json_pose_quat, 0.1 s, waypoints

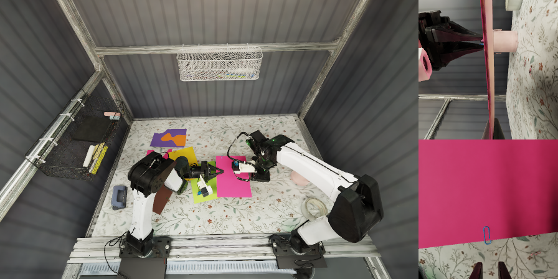R 241 -158 135, 2 11 -99, 99 -13 0, 16. L 287 -13 106, -1 -100 -1, -2 1 -100, 0. Camera -79 23 821, 62 2 -79, -1 -100 -3
{"right": {"position": [0.241, -0.158, 0.135], "rotation": [0.037, -0.750, -0.658, -0.044], "gripper": 0.016}, "left": {"position": [0.287, -0.013, 0.106], "rotation": [0.008, 0.004, -0.709, 0.705], "gripper": 0.000}}

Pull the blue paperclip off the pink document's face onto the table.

{"right": {"position": [0.242, -0.137, 0.133], "rotation": [0.048, -0.749, -0.659, -0.055], "gripper": 0.017}, "left": {"rotation": [0.004, 0.009, -0.710, 0.704]}}
